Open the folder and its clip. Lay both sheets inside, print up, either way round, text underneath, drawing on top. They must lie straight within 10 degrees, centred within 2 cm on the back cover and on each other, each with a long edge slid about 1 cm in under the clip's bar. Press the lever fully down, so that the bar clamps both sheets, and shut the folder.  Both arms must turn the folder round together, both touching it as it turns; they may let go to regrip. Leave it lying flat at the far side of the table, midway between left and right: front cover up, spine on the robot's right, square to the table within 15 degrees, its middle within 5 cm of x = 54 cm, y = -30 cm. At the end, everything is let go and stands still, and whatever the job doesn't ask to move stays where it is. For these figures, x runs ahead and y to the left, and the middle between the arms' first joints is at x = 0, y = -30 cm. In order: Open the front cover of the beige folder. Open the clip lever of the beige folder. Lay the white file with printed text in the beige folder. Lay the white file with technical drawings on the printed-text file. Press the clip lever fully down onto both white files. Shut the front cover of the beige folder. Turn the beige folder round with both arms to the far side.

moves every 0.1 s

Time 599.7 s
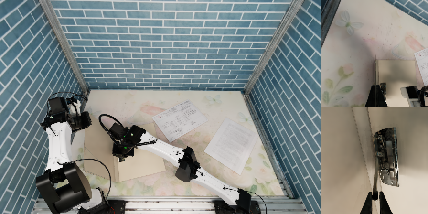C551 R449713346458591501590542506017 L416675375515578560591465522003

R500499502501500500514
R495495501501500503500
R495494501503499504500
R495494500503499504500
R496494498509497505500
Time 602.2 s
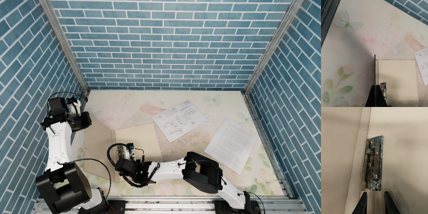C551 R455720342452565558587538530024 L416675375516578560591465521003

R485494484499496508500
R485494484499496508500
R487494485499496507500
R489494490499497506500
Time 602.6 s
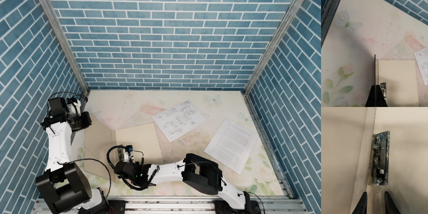C551 R453720339448563557585541532024 L416675375516578560591465521003

R493495495499498504500
R495495500499499503500
R498497500
R499497501
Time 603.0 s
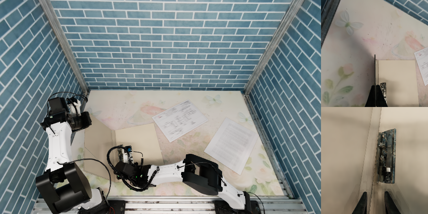C551 R451719338445562556584544533024 L416675375516578560591465521003

R500498501
R500498502
R501498502
R501498502
R501498501
R500498501
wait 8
R500497503503499499500 L499499501
R499495505506498498500 L499498501
R499495507507498498500 L499498501
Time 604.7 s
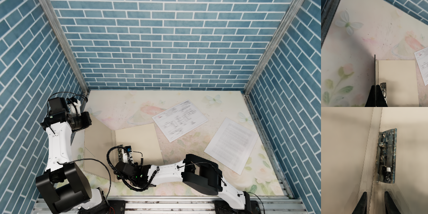C551 R451719338445562556584543535024 L416675375516578560592466521003

R498495508508498499500 L499498501
R498496509507499500500 L499498501
R497497509506500500500 L499498501
R498500510504500500500 L499498501
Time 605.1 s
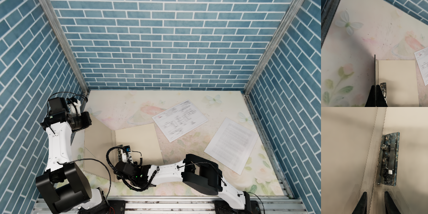C551 R451718338445561557583540538024 L416675375516578560592466521003

R498502511504501500500 L499498501
R497503511503501501500 L499498501
R496505510503501501500 L499498501
R496507509 L498498501
